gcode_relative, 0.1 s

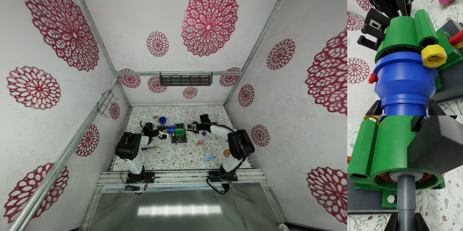R 357 -73 106, 24 77 -59, 91 4 42, 18. L 346 107 105, 37 -90 -24, -57 -1 -82, 51. Camera -137 65 878, 65 -1 -76, -2 -100 0

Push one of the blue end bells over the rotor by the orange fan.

T1 G91 G1 X0.0 Y0.0 Z0.0 A0.0 B0.0 C0.0 S0.0
T2 G91 G1 X-0.1 Y-3.5 Z0.2 A0.0 B0.0 C0.0 S10.4
